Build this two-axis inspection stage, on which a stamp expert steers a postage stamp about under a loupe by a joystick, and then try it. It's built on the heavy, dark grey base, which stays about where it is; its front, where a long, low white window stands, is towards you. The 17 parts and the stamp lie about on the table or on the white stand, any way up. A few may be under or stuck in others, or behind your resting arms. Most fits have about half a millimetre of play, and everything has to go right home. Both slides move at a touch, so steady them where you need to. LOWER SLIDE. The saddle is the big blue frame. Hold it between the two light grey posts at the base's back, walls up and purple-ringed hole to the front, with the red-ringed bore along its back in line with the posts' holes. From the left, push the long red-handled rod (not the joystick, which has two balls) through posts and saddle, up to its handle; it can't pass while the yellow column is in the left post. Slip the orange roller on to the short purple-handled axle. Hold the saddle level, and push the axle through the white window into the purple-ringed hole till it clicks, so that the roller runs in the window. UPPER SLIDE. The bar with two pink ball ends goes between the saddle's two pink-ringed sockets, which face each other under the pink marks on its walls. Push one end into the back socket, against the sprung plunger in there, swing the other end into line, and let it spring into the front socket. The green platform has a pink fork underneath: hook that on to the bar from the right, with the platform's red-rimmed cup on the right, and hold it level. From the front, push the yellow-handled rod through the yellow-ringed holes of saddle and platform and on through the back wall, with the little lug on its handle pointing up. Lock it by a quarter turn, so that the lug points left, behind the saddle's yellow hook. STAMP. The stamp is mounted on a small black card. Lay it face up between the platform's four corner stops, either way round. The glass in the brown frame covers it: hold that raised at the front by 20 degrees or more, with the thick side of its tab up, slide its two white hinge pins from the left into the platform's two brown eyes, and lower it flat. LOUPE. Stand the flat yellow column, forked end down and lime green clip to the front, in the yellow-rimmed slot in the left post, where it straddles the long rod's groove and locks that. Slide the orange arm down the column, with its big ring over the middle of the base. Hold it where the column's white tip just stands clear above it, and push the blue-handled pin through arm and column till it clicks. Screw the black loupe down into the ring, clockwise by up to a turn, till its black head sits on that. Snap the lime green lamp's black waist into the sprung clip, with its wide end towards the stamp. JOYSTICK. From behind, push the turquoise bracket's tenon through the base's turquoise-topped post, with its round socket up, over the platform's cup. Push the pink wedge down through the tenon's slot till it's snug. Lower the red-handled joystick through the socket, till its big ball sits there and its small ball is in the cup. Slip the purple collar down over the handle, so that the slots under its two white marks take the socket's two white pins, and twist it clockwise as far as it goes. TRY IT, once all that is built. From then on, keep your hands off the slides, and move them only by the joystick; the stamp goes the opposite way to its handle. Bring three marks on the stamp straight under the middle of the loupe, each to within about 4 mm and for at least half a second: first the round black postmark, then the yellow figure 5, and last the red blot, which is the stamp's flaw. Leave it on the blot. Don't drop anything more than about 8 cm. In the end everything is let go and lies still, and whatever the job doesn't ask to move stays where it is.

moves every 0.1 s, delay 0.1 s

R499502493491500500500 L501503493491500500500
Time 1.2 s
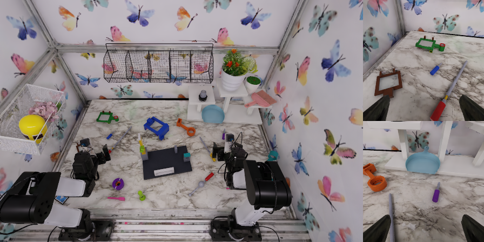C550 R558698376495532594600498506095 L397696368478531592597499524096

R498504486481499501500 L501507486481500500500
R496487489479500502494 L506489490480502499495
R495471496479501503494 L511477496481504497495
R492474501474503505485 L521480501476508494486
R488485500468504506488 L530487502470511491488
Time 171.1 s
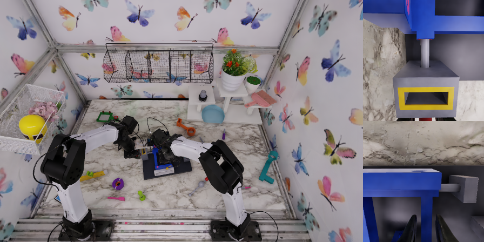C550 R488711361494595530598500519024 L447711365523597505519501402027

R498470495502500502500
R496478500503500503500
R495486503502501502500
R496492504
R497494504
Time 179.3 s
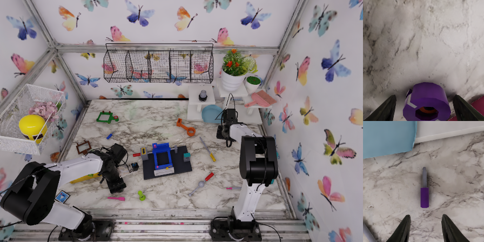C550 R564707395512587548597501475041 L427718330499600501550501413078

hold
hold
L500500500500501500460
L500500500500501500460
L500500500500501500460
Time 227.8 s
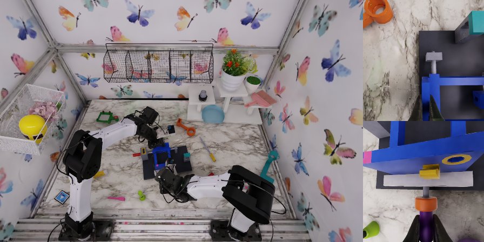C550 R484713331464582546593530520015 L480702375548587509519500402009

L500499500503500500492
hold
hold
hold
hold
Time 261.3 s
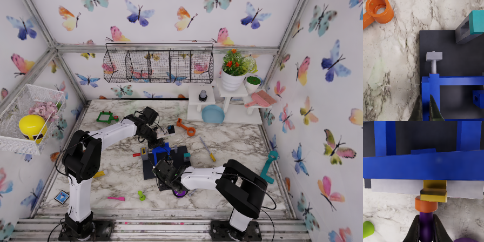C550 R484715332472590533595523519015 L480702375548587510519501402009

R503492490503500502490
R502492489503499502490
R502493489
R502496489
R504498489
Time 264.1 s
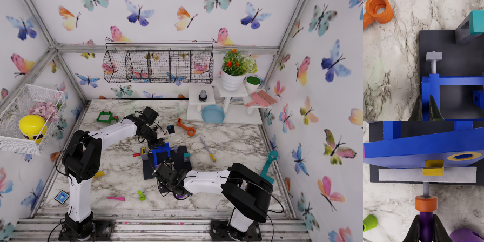C550 R485713329470589535595524520015 L480702375548587510519501402009

R497500504
R499500502
hold
hold
hold
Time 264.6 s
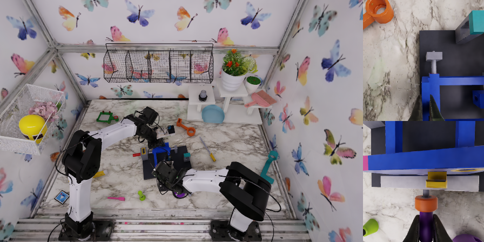C550 R484713331470588536595524520015 L480702375548587510519501402009

hold
hold
hold
R501501500
hold
hold
hold
hold
hold
hold
R501501499
R501501499
R501501499
R501501499
R501501499
R501501499
R501501499
R501501499
R501501499
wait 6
R500500501
R500501503
R500501504
R500501505501500500490
R499501508
R498501509
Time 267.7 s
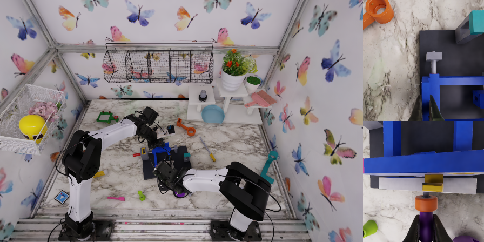C550 R484713332470588536595524520015 L480702375548587510519501402009

R498500510
R497499511
R497499514
R497500514
R497500514
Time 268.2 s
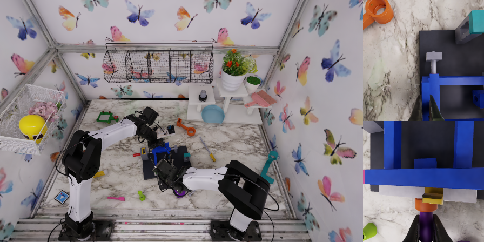C550 R484713334469588536595525521015 L480702375548587510519501402009

R497500512
R497500512
R498500511
R497500511
R497500511
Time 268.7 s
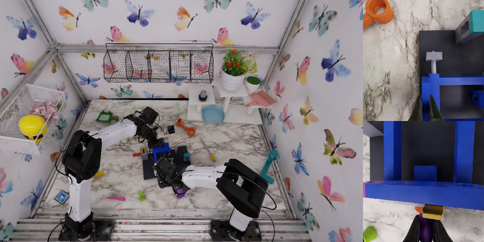C550 R484713335470588535595524521015 L480702375548587510519501402009

R497499511
R497499511
R497499511
R497500511
R497499511
R496497513503502501490
R495495516504503502490
R495493519506503503490
R493490522507504504490
R492488525508505504490
R491486528510505505490
R490483531511506506490
R489481534512506507490
R488479536513507507490
R487476539515508508490
R487476539515508508490
R488477539515508508490
R488477539515507508490
R488477538515507508490
R488479534513507507490
R489481531512506506490
R490484528510505505490
R491486525509504505490
R491486525509504505490
R492488522508504504490
R492490520507503504490
R493491519507503503490
R494493517506503503490
R494495514505502502490
R495496513504502502490
R495496513504502502490
R495496513504502502490
R495496513504502502490
R495496513504502502490
R495496513504502502490
R495496513504502502490
R495495513504502502490
R495495512504502502490
R496497510503501501490 L500500500500500500514
R497498507 L500500500500500500513
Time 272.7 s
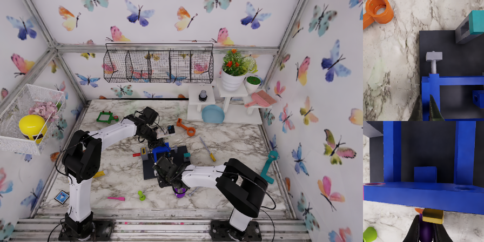C550 R484713336469588535595525521015 L480702375548587510519501402010

R498498506 L500500500500500500511
R500499501501500500490 L491513492496501505500
R501500497 L488522489494500508500
R501500496500499500490 L487525488493501509500
R502500497 L487524488493500508500
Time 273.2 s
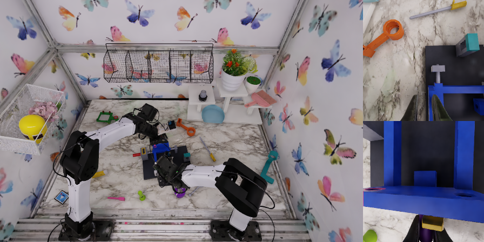C550 R483713337469588536595525520015 L484695378555582515519505402021

R502500497 L489523490494500507500
R502500496 L491520492495500506500
R502500496 L494516495496500504500
R502500496 L497512498498500503500
R502500497 L499507499
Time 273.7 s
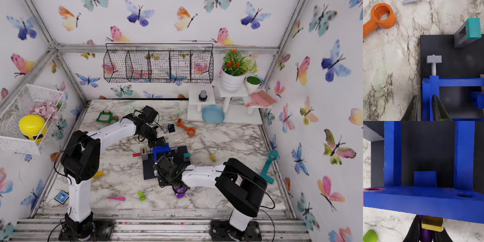C550 R483713337468588537594526521015 L481700376550586511519501402021

R502500497 L500502500
R503500497
R503500498 L501499501
R502500498 L501499501
R502500498 L501498501
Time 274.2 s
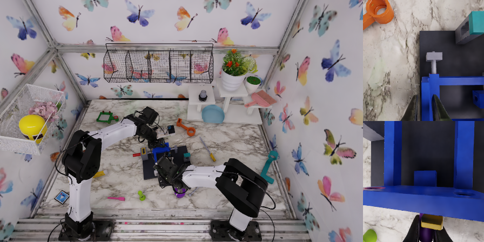C550 R483713337468587537594526521015 L480701375548587510519501402021

R502500498 L501499501
R502500499 L501499501
hold
L501499501
hold
hold
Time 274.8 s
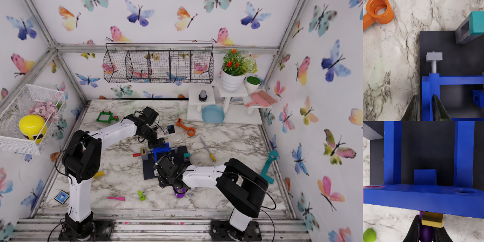C550 R484713336469588536594525521015 L480701375548587510519501402021

hold
R500500499499500500514
R499500499499500500514
R499500499500500500512
R497498502
R496498503
R496498503
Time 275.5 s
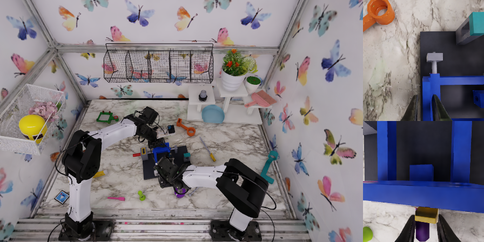C550 R485714335470589535595523521028 L480701376548587511519501402021

R496498503
R496498503
R498499502
hold
hold
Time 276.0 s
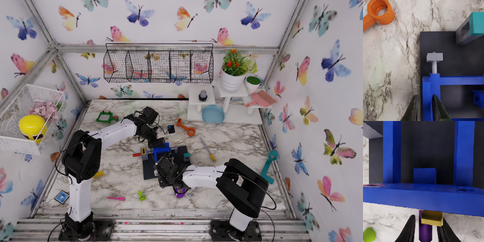C550 R484713336469588536595525521028 L480701376548587511519501402021

hold
R509494492498501496500
R518487484496501493500
R514477486498501497500
R505469492501501502500
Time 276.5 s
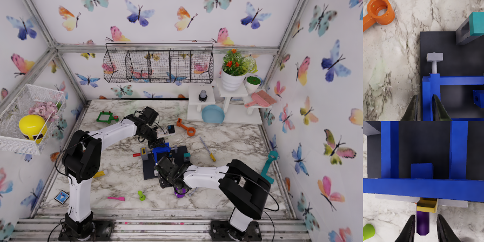C550 R486712334470589535595524521028 L480701376548587511519501402021

R500478497
R500489499
R500496499
R500496500
R499496500
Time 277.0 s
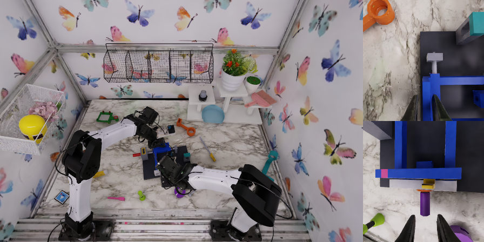C550 R487706333468588536594526521028 L480701376548587511519501402021

R499496500
R498496500
R498496501
R499498501
hold
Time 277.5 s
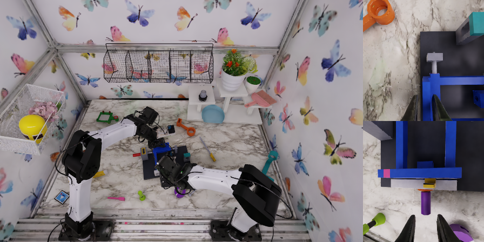C550 R487705333469588536595525520028 L480701376549587511519501402021

hold
hold
R497488504513492496482 L493493495498501501500
R493476507527485493482 L485487489495501502500
R489480501534479492480 L483478492497501499500
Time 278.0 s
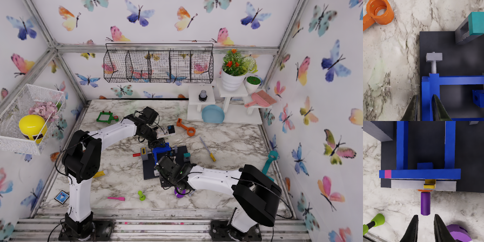C550 R486704333470587539595522524015 L480702375548587509519500402021

R488489496535478494490 L483468498501501495500
R495515491525482494500 L479461500503501491500
R497530491516486496500 L474459498504501488500
R503534496507493495500 L459458494505499484500
R509538499502497493500 L448458492506498480500
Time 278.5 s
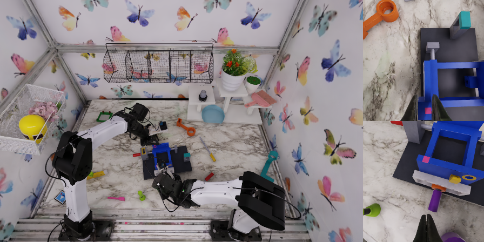C550 R483705328464575555586505550000 L471694375554584508519497402021

R508528501500499495500 L439456488509495478500
R506518501500499497500 L438454485512494477500
R504510502 L442459475513493478500
R503508501 L445463469514493479500
R504509500 L456476471510492485500
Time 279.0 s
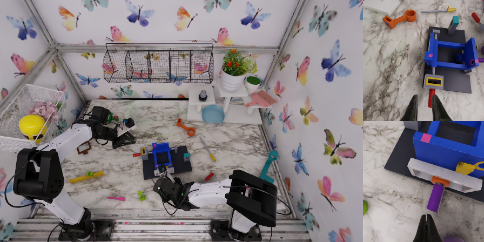C550 R484711328465576555586502551000 L443683369570567523533497406021

R505510500500499497500 L466485476507491491500
R505510500500499497500 L484490487504495495500
R504507500 L496492492503499497500
R502503501 L501492498503501498500
L502493498503501499500
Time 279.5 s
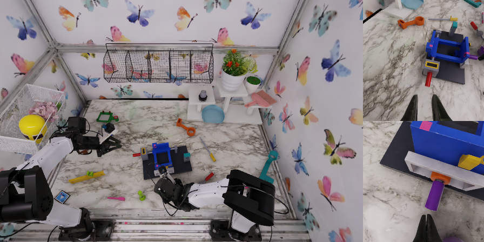C550 R485713327466577555585500552000 L431680362573559533542498409021

L501494498
L501494498
L501495497
L500496498
L500498499
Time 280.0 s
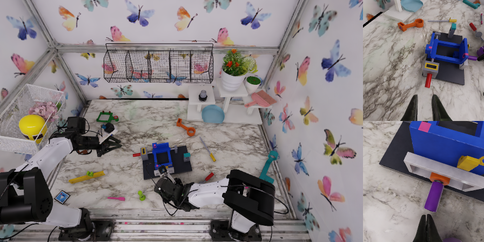C550 R485713328466577555585500552000 L432679362574558534542500409021

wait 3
R498500503
R497500507
R496497510501501501500
R493492511502501502500
R489488510503501504500
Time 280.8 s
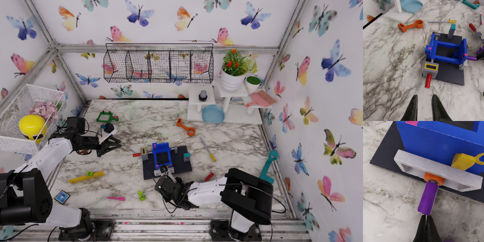C550 R487715329469577555586498551000 L432678362574558534542500409021

R489487511504501505500
R490487512505502505500
R490484515505502505500
R489482517506503506500
R488480519507503507500
